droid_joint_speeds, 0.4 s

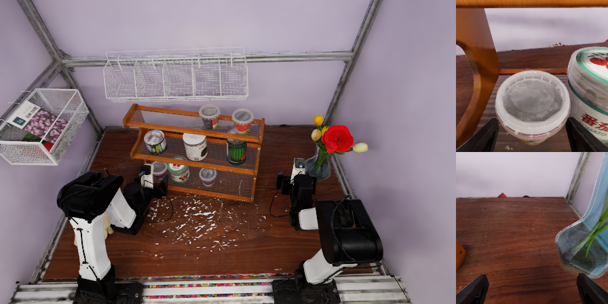R joints 0 88 20 48 10 0, 383 -331 105, 93 -16 -34, -15 -99 7, 92. L joints -12 119 26 80 -1 2, 421 216 58, 95 -20 -23, -20 -98 -1, 74. Camera -143 -65 871, 65 -1 -76, -2 -100 0

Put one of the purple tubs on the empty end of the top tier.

[0.00, 0.00, 0.00, 0.00, 0.00, 0.00, 0.00, 0.00, 0.04, 0.09, -0.03, 0.00, 0.01, 0.21]
